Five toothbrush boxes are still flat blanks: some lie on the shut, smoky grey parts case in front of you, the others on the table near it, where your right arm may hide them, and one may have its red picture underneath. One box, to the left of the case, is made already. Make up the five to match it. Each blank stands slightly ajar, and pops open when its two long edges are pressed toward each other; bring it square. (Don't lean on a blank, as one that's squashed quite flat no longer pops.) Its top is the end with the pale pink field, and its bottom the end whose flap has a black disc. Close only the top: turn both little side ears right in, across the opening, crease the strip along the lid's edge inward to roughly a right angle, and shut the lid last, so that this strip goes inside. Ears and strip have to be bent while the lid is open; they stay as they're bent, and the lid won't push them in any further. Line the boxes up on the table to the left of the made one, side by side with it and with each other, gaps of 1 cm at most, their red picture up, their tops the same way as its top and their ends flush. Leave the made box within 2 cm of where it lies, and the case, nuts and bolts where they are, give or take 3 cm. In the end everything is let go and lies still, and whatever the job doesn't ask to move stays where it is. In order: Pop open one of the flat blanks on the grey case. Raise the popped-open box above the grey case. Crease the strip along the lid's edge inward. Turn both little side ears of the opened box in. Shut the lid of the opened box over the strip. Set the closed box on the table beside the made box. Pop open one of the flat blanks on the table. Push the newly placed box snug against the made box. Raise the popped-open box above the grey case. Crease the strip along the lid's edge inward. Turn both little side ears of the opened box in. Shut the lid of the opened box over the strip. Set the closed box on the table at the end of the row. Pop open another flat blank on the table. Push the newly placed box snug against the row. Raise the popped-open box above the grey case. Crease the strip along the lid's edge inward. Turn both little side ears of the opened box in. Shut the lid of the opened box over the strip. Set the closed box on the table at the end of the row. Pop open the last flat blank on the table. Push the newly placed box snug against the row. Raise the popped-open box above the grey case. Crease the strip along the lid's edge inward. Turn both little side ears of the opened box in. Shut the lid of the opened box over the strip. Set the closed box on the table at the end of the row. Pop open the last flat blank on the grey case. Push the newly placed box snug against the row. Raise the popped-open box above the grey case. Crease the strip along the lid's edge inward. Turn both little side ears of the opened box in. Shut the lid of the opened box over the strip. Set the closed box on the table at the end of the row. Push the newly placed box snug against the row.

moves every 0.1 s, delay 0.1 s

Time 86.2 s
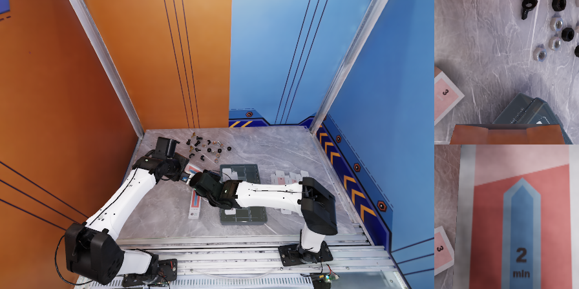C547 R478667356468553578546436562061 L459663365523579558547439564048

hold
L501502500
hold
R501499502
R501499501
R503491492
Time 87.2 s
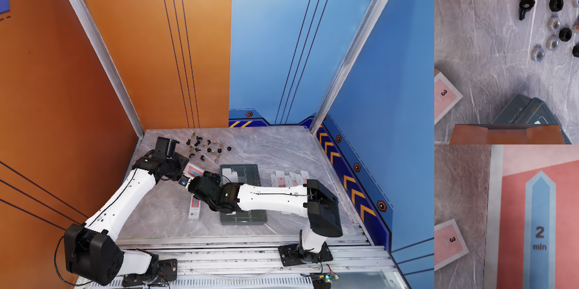C547 R479663350467554578545437563069 L459662365523578558547439564048

R531481480496508502500 L499504502497503502490
R540492483494510501500 L498507503496506503490
R545497485493511501500 L499508504495509504490
R550503489491513502500 L498508504495512505490
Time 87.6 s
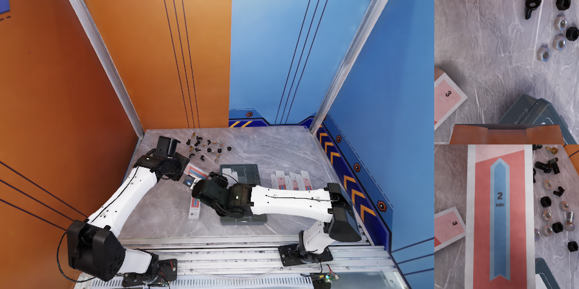C547 R486654342468555578552442562069 L459664365522580555550442565048

R554512493490514501500 L498508505494515506490
R556519496489514500500 L498509505494517507490
R541519498492511499500 L499507502495514505490
R540519499491511500500 L499508500494514505490
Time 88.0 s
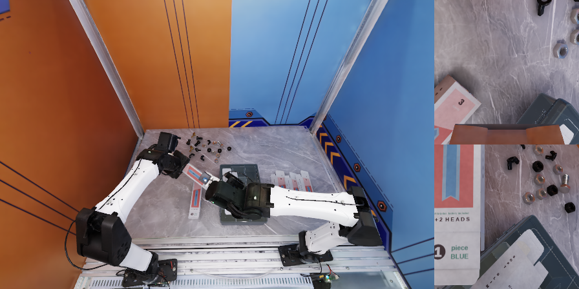C547 R500653339474559577562449560069 L458667368523585548560449562048

R541519500490511501500 L498508500494515505490
R549521500488512501500 L497509503493516506490
R538517499490509501500 L498508501495513504490
R537518497490509501500 L498509499494514505490
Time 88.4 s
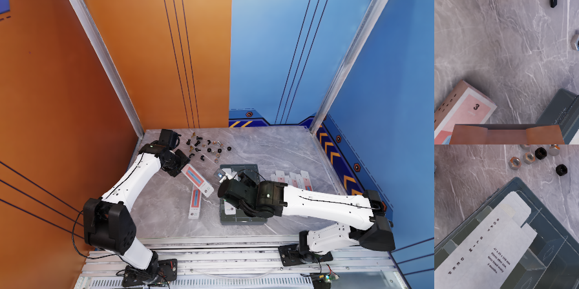C547 R512654339480563575571456556069 L457670369523589540569456557048

R539521496488509501500 L498509499493515505490
R548524497487511501500 L497510503493516506490
R537519497489509500500 L497509501494513504490
R536519496489508501500 L497510498493513504490
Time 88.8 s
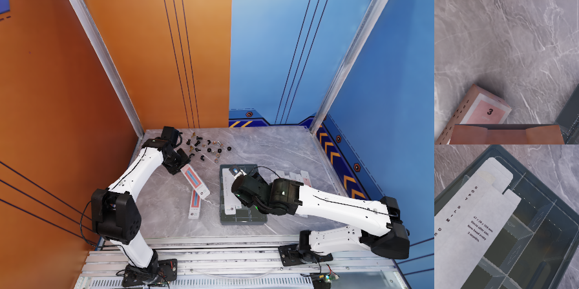C547 R524656339484568572578464551069 L457673371522592533578463550048

R537521496488509500500 L497509498493514505490
R546524496486511501500 L497510502492516506490
R535519495489507500500 L497509500493513504490
R534519493488507501500 L495511498492513505490
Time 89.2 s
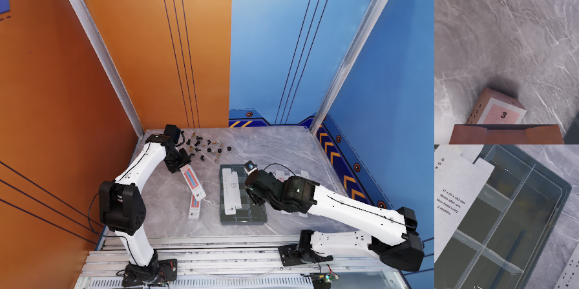C547 R536658340489573568585472544069 L456676373521594525586470542048

R536521493487507501500 L494511497492514505490
R543523494486509501500 L494511500491515506490
R532520493488506500500 L495510498493512505490
R530520491488504500500 L494511497492512505490
